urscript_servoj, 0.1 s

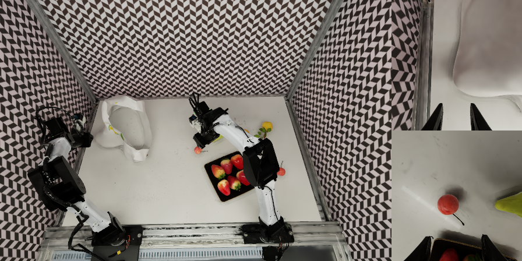R joints 30 121 104 -62 -6 -8, 382 -58 101, 11 16 -98, 62 -78 -6, 56. L joints 31 103 73 -26 19 26, 413 490 116, 61 -2 -79, -3 -100 0, 32. Camera -111 -29 978, 54 1 -84, -1 -100 -2
servoj([0.5278, 2.1081, 1.8125, -1.0803, -0.1041, -0.1406]) # right
rq_move(98) # right
servoj([0.5452, 1.7979, 1.2668, -0.4509, 0.3308, 0.4624]) # left
rq_move(166) # left

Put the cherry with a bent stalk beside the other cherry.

servoj([0.6067, 2.1536, 1.9062, -1.1461, -0.0371, 0.0601]) # right
rq_move(99) # right
